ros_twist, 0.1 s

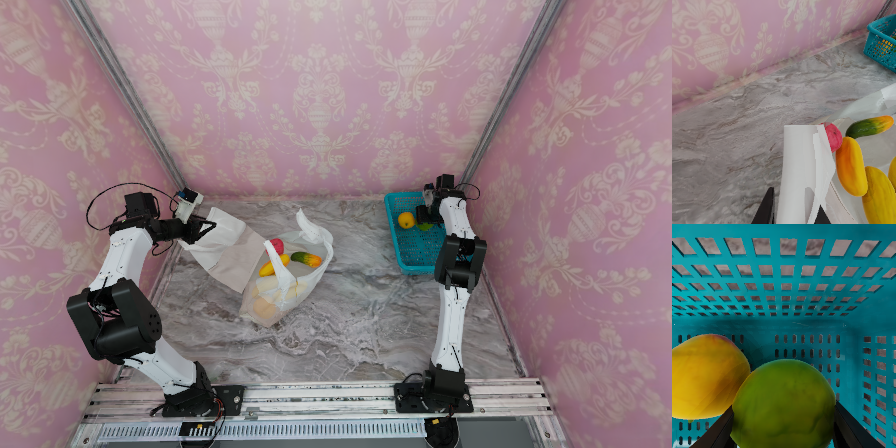R 583 -401 56, 42 2 -91, 4 -100 0, 62. L 435 335 220, 62 -56 -55, -61 -78 12, 18. Camera -110 -45 880, 63 -1 -77, -1 -100 0

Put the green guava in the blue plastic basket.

right_twist: {linear: {x: 0.000, y: 0.000, z: 0.000}, angular: {x: 0.00, y: 0.00, z: 0.00}}
right_gripper: {position: 0.056}
left_twist: {linear: {x: 0.000, y: 0.000, z: 0.000}, angular: {x: 0.00, y: 0.00, z: 0.00}}
left_gripper: {position: 0.014}
